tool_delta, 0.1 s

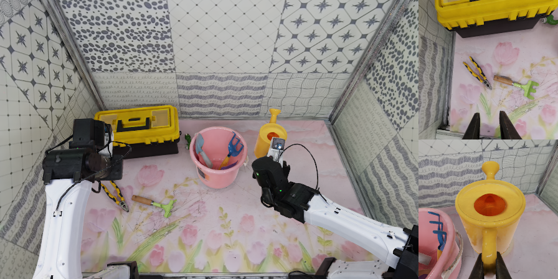R 203 649 452, 18 34 92, 98 1 -20, 14. L -290 595 369, -15 87 48, 99 13 8, 25. Camera 889, 0 78 63, 100 0 0

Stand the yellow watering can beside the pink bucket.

R466493544498506509486 L500500500500500500501
